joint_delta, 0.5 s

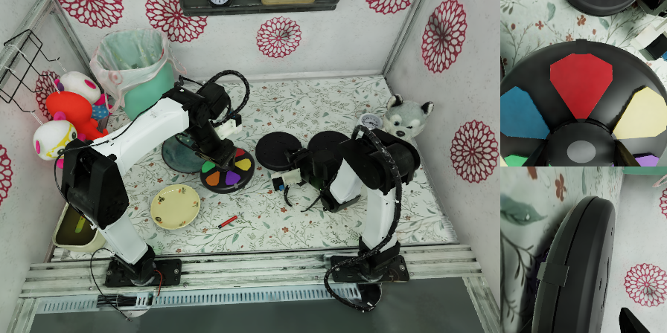R joints 24 112 21 67 -9 -93, 352 -116 33, 77 52 -36, 30 19 93, 55. L joints -34 97 85 -69 14 0, 257 83 156, -2 -28 -96, -58 -78 23, 52. Camera -198 -1 832, 55 1 -84, -1 -100 -2

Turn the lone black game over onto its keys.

R484328421381484489499 L500500500500500500478
